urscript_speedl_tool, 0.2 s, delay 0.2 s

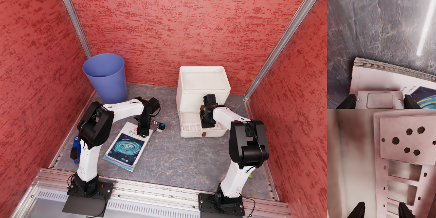R 268 756 510, 7 92 38, 10 37 -92, 39. L -92 779 448, -4 100 -1, -7 -1 -100, 56. Camera 821, 2 78 62, 100 -2 0

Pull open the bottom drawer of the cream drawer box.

speedl(in_tool([0.001, -0.002, 0.037, 0.03, 0.03, 0.01]), a=5) # right
rq_move(141) # right
speedl(in_tool([0.000, 0.000, 0.000, 0.00, 0.00, 0.00]), a=5) # left
rq_move(211) # left
